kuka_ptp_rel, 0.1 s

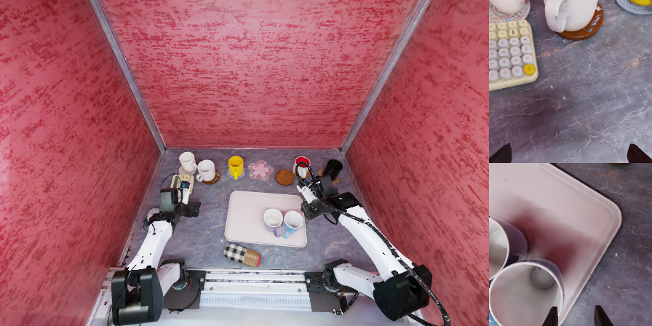R joints 18 65 57 -57 -3 -9, 246 -217 164, 39 18 -90, 46 -89 2, 29. L joints 6 59 32 -20 12 12, 295 301 111, 68 -13 -72, -18 -98 0, 91. Camera -149 37 928, 64 1 -76, 1 -100 0

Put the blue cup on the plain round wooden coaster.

R: PTP_REL {A1 0.35, A2 -0.36, A3 -0.51, A4 0.04, A5 0.01, A6 0.00}
R: GRIP(29.7)
L: GRIP(92.2)
